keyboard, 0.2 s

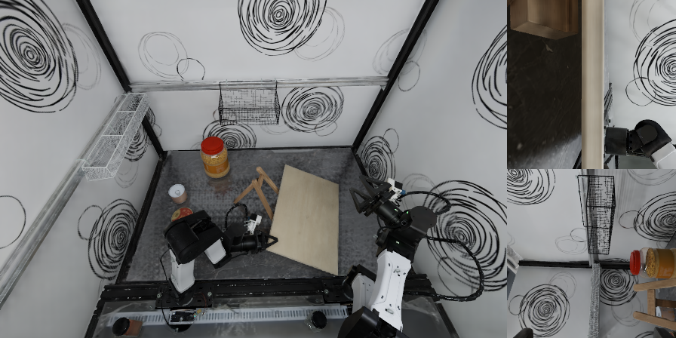R 338 562 395, -56 -7 83, -4 100 6, 71. L 77 823 311, 96 23 17, 25 -97 -6, 8. Camera 895, -1 77 64, 100 1 0

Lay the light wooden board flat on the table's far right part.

R> x1 L> a1 r3 s2 k1 j1 x8
